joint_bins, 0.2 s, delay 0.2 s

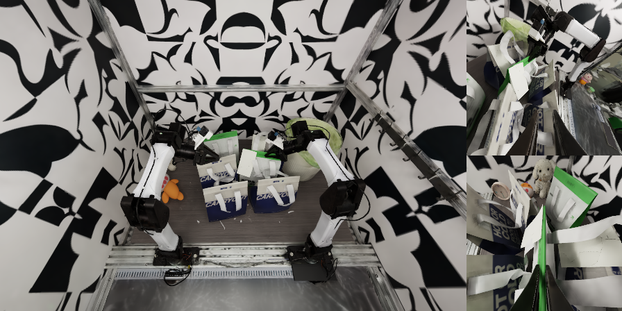R joints 8 107 107 -66 -48 -59, 394 -122 266, 15 78 -61, 98 -20 -1, 9. L joints -4 97 105 -82 69 47, 308 120 352, 0 -94 -33, -88 -16 44, 23. Camera -118 61 893, 63 -2 -78, -1 -100 1

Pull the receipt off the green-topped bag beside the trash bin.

125 124 145 108 120 121 0 128 128 128 128 128 128 59
